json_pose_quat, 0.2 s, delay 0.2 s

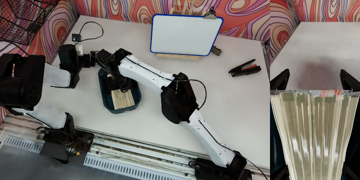R 259 156 17, 11 5 -99, 45 -89 0, 91. L 380 369 92, 90 20 -39, 19 -98 -8, 91. Camera -126 -4 716, 49 12 -86, 22 -98 0
{"right": {"position": [0.259, 0.156, 0.017], "rotation": [0.014, -0.971, -0.230, -0.059], "gripper": 0.091}, "left": {"position": [0.380, 0.369, 0.092], "rotation": [0.086, -0.832, -0.055, -0.546], "gripper": 0.091}}

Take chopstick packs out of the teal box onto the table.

{"right": {"position": [0.258, 0.157, 0.016], "rotation": [0.010, -0.971, -0.229, -0.060], "gripper": 0.076}, "left": {"rotation": [0.086, -0.831, -0.055, -0.546]}}
